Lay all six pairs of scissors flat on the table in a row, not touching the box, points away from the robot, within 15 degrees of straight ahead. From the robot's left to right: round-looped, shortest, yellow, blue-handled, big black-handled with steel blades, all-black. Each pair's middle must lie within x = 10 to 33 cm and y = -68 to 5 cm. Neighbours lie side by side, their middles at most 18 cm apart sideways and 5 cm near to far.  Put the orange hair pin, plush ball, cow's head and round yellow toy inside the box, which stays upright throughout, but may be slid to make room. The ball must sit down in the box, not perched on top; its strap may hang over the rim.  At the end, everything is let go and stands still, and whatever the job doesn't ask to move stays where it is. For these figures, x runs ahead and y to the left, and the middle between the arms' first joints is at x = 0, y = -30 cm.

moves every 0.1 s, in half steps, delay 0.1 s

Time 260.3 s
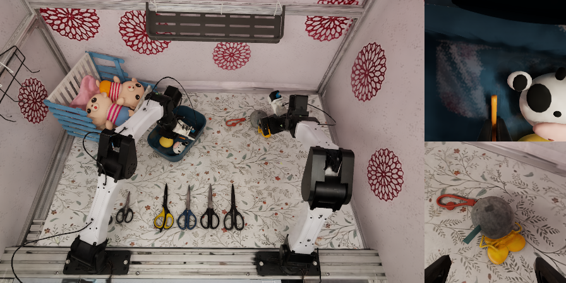C558 R566706401476575562594500535091 L473730393517598508458515411003

L500498500500500500511
L500498500500500500506
hold
hold
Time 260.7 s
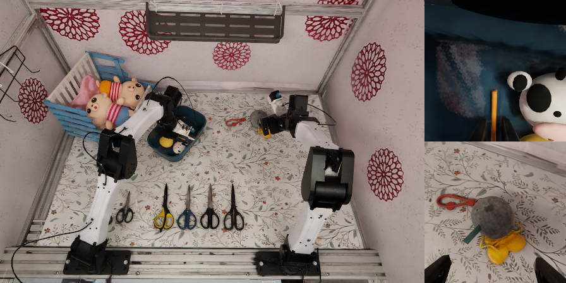C558 R566706401476575562594500535091 L473730393517598508458515411014

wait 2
R494514514 L496478497
R486528527 L494458496
R482542540 L490428494506500499500
R480552550 L490404494512500496500
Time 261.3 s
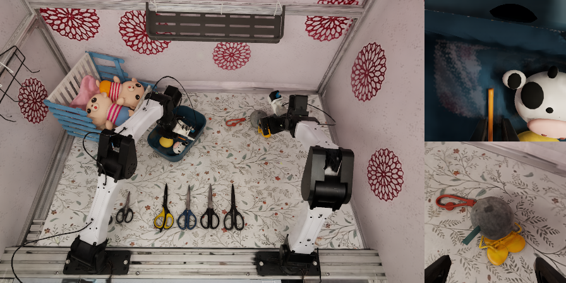C558 R566708403476575562594500535091 L472728392516598507458513410014

R477548549 L489396492513500496500
R477538545 L485386487519502493500
R481528543 L478390482521502492500
R485524538 L475406481519500493500
